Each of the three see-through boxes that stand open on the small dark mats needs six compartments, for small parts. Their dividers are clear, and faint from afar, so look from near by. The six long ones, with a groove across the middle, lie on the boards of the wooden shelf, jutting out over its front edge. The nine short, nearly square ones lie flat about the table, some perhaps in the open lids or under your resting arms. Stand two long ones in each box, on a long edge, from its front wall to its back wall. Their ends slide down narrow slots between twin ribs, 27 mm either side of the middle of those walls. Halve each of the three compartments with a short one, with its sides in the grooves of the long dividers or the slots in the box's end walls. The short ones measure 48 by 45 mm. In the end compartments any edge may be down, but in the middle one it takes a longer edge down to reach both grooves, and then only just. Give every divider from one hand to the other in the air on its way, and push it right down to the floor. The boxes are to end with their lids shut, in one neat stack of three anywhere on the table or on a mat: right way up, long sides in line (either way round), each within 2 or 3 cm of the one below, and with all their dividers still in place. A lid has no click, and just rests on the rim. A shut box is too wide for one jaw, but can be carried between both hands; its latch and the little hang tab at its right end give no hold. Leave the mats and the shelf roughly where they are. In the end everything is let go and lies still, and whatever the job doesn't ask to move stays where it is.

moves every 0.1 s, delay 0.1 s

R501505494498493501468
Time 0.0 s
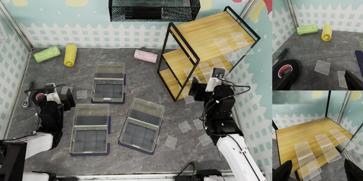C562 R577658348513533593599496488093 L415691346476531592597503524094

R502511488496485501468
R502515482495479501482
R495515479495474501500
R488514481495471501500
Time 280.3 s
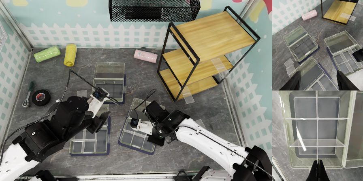C562 R524701299479598505528501596001 L474656313540564565578513439064

R497497500501499503500
R498497499
R498497499
R499498499
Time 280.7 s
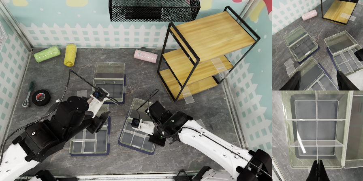C562 R524700299476597506528501596001 L474656313540564565578513439064

R499498499
R499498499
R499497500
hold
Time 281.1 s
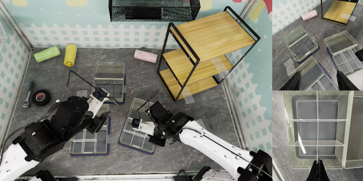C562 R523700298475597506528501596001 L474656313540564565578513439064

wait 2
R500502500
R501505500500501500500
R501507501
R501509501
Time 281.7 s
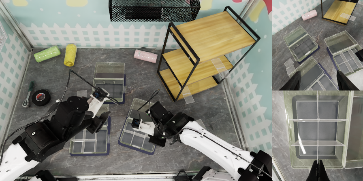C562 R524700298475597507528501596001 L474656313540564565578513439065

R500509501
R500510501
R500507501
R500505501
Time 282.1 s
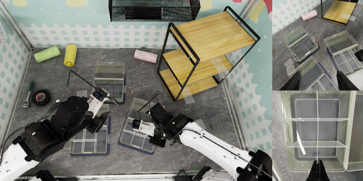C562 R524702298474596507528500596001 L474656313540564565578513439065

R500504501
R500504501
R500504501
R500504501
R500504501
R500503500
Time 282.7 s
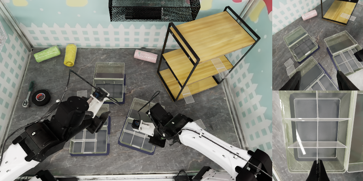C562 R524703298475597507528501596001 L474656313540564565578513439065

hold
hold
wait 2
R500504500
R500508500
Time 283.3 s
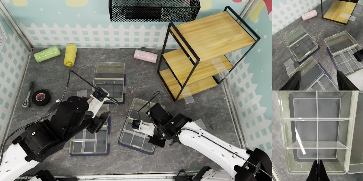C562 R524704298475597507528501596001 L474656313540564565578513439065

R500510500
R500510499
R499508499
R499508500
